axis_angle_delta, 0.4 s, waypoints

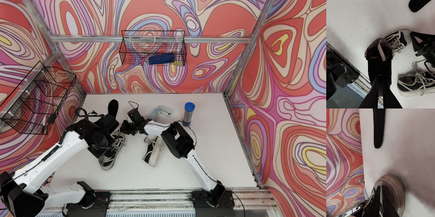R 378 211 44, 11 84 -54, 6 -55 -84, 2. L 191 221 179, 18 14 -97, 78 -62 6, 7. Camera -118 -57 873, 63 -1 -78, -1 -100 0

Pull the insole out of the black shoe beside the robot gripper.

right position: -1.0 -1.2 -2.7; rotation: -0.78 0.62 -0.07 6.0; gripper: 0.3
left position: -0.6 1.1 -0.3; rotation: 0.93 0.35 0.07 3.5; gripper: 0.0
